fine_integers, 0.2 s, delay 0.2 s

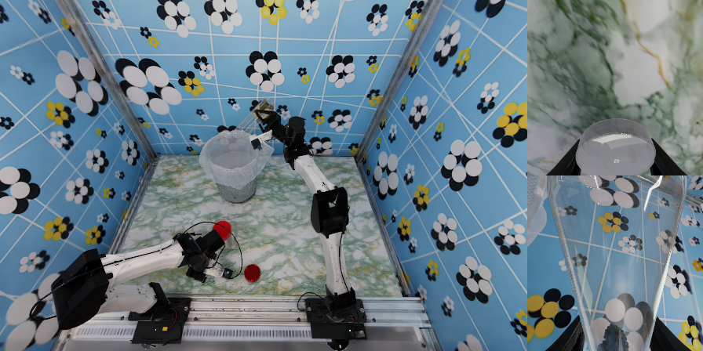R 613 -33 369, 64 75 17, -32 6 94, 55. L 129 165 21, 5 0 -100, -95 31 -5, 57. Camera -112 -57 887, 63 0 -78, 1 -100 0
61335,-3274,36879,3448,16184,17285,5487,12926,16453,2131,-18242,25054,-516,5672

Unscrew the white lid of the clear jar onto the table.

59447,-2046,42668,-2233,13477,15863,3620,11887,16620,1702,-18136,25614,231,3748
